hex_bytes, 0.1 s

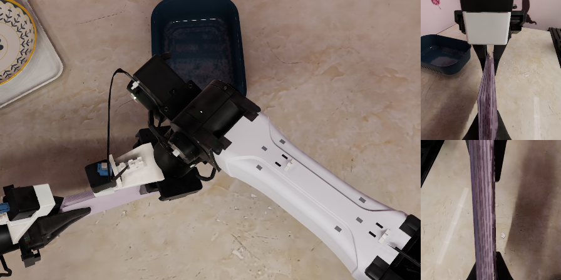R -101 631 122, -51 82 -24, -38 3 92, 9. L -190 611 84, 86 37 36, 40 -2 -92, 9. Camera 761, 0 96 29, 100 0 0

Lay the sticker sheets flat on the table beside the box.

800800800800800800F687F67FD8018067F1800ED7
